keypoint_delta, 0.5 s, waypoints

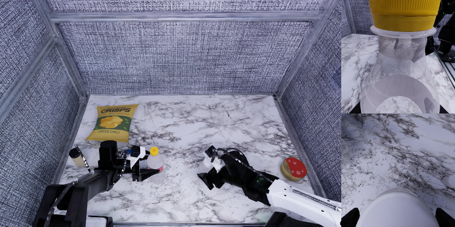R 149 779 362, -52 65 55, 73 1 68, 92. L -68 737 361, 98 13 14, 14 -2 -99, 63. Camera 878, 0 77 64, 100 1 0

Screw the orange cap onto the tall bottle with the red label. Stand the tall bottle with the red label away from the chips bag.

R500501499512500512492500491 L500500500504500471496501528
